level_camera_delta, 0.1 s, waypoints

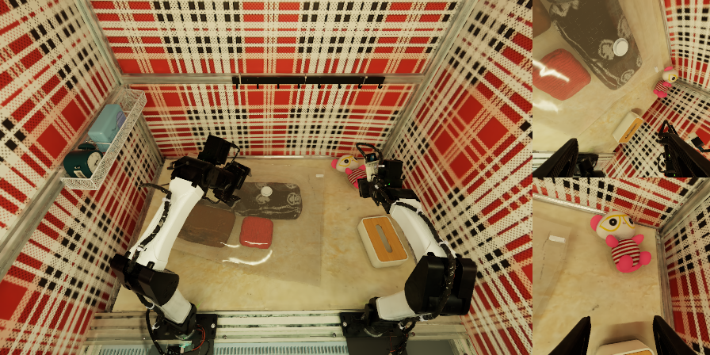R 399 699 545, 14 67 73, 96 -27 6, 55. L -69 608 455, 44 81 39, 44 -57 69, 79. Camera 912, 1 78 63, 100 -1 0

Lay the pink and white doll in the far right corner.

R500498500501500500501 L500499500500500500501
